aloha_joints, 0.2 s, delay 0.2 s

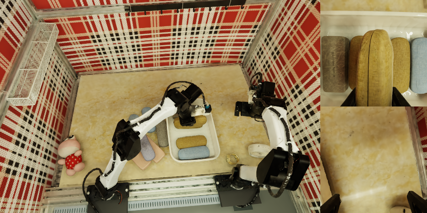R joints -18 77 64 -54 -1 -5, 297 -390 167, 39 -9 -92, -22 -98 0, 92. L joints -53 127 122 -67 11 34, 281 -113 149, 2 -36 -93, -100 -3 -1, 45. Camera -115 46 977, 51 -2 -86, -7 -100 -2
[-0.917, 2.220, 2.132, -1.170, 0.184, 0.599, 0.48, -0.307, 1.339, 1.115, -0.939, -0.025, -0.083, 1.00]

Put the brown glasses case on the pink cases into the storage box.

[-0.918, 2.236, 2.079, -1.121, 0.208, 0.609, 0.00, -0.307, 1.339, 1.115, -0.939, -0.025, -0.083, 1.00]
